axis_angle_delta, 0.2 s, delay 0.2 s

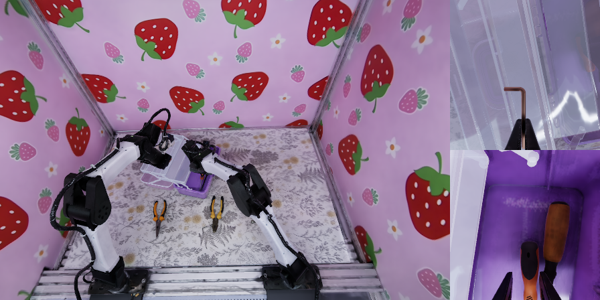R 461 27 48, 49 10 -87, -12 -98 -18, 29. L 435 181 124, 30 -16 -94, -46 -89 0, 4. Camera -121 -100 900, 63 2 -78, -2 -100 -3

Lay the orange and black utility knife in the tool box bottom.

right position: -0.2 -0.3 4.0; rotation: -0.71 0.32 -0.62 1.0; gripper: 3.0
left position: 0.0 0.0 0.0; rotation: -0.81 0.58 -0.07 0.1; gripper: 1.9
